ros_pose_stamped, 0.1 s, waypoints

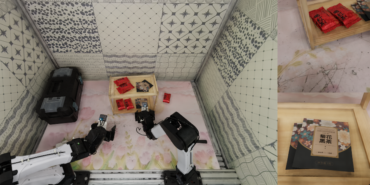R 398 -104 44, 89 8 -44, 10 -99 2, 86. L 248 118 129, 83 -22 -51, -26 -96 -1, 86. Camera -104 -49 882, 63 -2 -78, -1 -100 2
right_pose: {position: {x: 0.3984, y: -0.1036, z: 0.0442}, orientation: {x: -0.848, y: -0.048, z: -0.527, w: 0.017}}
right_gripper: {position: 0.0865}
left_pose: {position: {x: 0.2484, y: 0.1183, z: 0.1285}, orientation: {x: 0.862, y: -0.118, z: 0.489, w: 0.061}}
left_gripper: {position: 0.0858}

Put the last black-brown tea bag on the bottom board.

right_pose: {position: {x: 0.3376, y: -0.1140, z: 0.0773}, orientation: {x: -0.840, y: -0.037, z: -0.542, w: 0.021}}
right_gripper: {position: 0.0860}
left_pose: {position: {x: 0.2480, y: 0.1191, z: 0.1285}, orientation: {x: 0.863, y: -0.118, z: 0.487, w: 0.060}}
left_gripper: {position: 0.0861}
